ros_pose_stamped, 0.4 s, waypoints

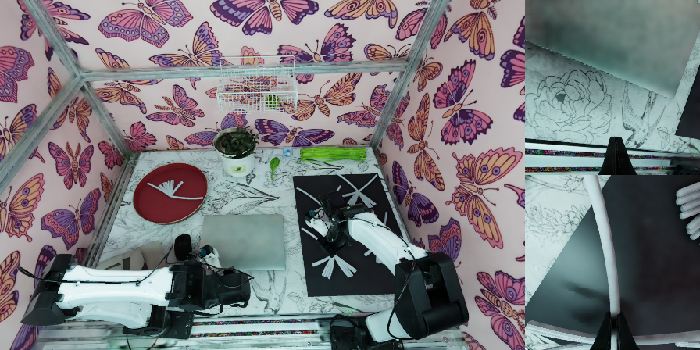R 256 -206 60, 8 7 -99, 71 -70 1, 4. L 105 91 109, 41 -18 -89, 41 -84 36, 0. Camera -102 -29 881, 62 6 -78, 8 -100 -2
right_pose: {position: {x: 0.2563, y: -0.2063, z: 0.0596}, orientation: {x: -0.922, y: -0.384, z: -0.051, w: 0.017}}
right_gripper: {position: 0.0041}
left_pose: {position: {x: 0.1047, y: 0.0910, z: 0.1095}, orientation: {x: 0.941, y: 0.248, z: 0.181, w: 0.144}}
left_gripper: {position: 0.0000}

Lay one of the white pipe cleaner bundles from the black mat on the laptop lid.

right_pose: {position: {x: 0.2480, y: -0.2092, z: 0.0729}, orientation: {x: -0.921, y: -0.387, z: -0.037, w: 0.017}}
right_gripper: {position: 0.0000}
left_pose: {position: {x: 0.1051, y: 0.0915, z: 0.1100}, orientation: {x: 0.940, y: 0.250, z: 0.181, w: 0.147}}
